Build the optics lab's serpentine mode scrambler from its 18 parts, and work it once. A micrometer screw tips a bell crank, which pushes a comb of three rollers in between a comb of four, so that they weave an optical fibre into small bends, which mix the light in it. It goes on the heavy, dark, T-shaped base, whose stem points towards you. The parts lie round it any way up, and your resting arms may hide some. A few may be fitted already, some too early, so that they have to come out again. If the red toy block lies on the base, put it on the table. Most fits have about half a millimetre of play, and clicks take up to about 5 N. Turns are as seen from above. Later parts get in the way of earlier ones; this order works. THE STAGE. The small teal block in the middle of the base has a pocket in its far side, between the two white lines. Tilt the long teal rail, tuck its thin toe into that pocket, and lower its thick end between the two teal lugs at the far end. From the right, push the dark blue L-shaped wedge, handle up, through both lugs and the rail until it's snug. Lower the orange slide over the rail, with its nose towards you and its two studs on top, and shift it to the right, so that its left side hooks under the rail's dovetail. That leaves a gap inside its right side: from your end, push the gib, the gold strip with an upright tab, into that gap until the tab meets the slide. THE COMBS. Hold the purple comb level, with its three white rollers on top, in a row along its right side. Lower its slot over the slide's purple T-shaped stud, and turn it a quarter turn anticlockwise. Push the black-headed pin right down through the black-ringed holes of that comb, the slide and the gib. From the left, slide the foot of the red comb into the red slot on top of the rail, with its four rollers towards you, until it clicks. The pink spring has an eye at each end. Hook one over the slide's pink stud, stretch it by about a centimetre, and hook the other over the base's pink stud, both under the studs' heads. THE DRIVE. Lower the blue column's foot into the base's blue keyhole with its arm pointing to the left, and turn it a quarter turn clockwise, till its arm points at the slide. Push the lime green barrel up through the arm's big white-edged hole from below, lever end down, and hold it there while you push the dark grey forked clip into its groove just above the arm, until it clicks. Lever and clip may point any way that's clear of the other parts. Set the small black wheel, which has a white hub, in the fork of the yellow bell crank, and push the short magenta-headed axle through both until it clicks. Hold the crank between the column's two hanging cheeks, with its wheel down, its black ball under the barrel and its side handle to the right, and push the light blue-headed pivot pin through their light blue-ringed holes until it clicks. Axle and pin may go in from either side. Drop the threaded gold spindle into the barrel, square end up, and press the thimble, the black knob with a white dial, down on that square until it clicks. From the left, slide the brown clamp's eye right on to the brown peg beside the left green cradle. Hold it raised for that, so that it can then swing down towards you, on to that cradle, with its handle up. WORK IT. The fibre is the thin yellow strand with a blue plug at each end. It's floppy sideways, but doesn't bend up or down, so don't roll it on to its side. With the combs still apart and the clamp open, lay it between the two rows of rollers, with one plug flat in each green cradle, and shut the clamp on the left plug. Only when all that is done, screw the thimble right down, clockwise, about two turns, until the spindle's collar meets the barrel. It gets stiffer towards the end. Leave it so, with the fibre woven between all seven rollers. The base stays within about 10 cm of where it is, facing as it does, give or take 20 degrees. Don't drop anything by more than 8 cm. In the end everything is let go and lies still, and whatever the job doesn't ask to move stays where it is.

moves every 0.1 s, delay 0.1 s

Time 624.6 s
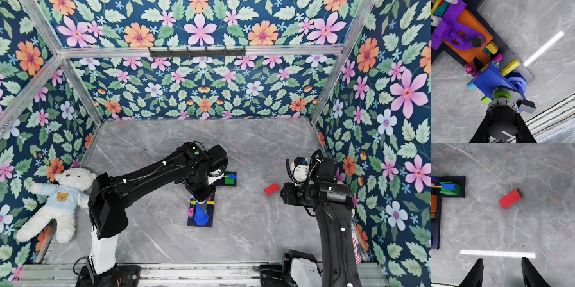C551 R557675338481587546598521500043 L484687341500600499552500415027

L501502497500584499490
L501502498500584500490
L501502498500584500490
L501502498500584500490
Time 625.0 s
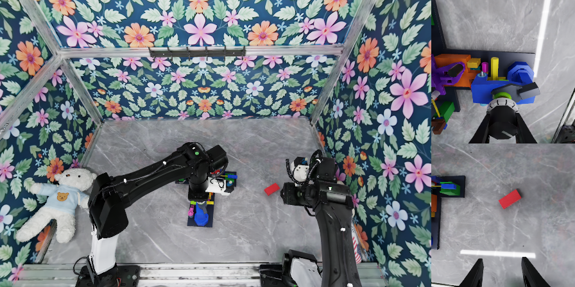C551 R557675338481587546598521500043 L484688340500600499478499403027

L501502498500585500490
L501502498500585500490
L501502498500585500490
L501501498500562500490
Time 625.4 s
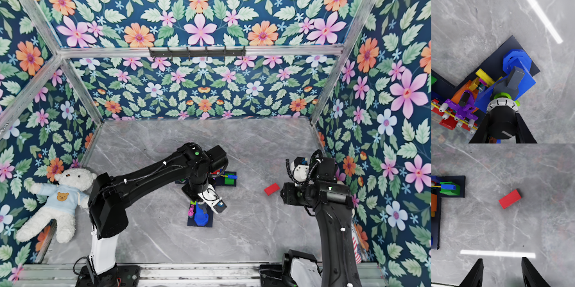C551 R557675338481587546598521500043 L483688340499600499415499447027

L501501498500540500490
L501501498500522500490
L501500498500512500490
L501500498500507500490
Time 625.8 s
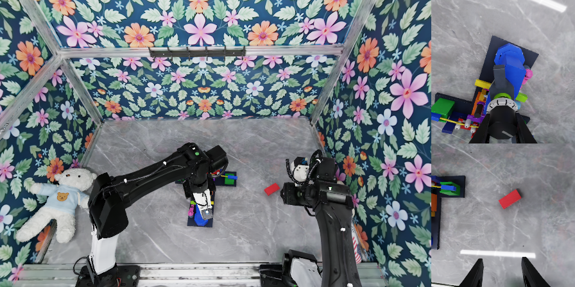C551 R557675338481587546598521500043 L483688340499600499403499475027

L502500497500505500490
L501500498
hold
hold
